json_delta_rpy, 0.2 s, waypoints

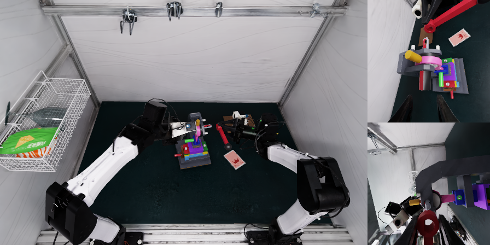R 385 -112 238, 31 95 -5, -10 -2 -100, 28. L 346 54 268, 51 -62 -60, -82 -15 -55, 37. Camera -121 56 877, 64 -1 -77, -1 -100 1

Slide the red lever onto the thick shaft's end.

{"right": {"position": {"x": 5.0, "y": 0.8, "z": 0.6}, "rotation": {"roll": 0.1, "pitch": -2.0, "yaw": -1.0}, "grip": 0.15}, "left": {"position": {"x": -0.1, "y": -0.1, "z": -0.1}, "rotation": {"roll": 0.0, "pitch": 0.1, "yaw": -0.1}}}
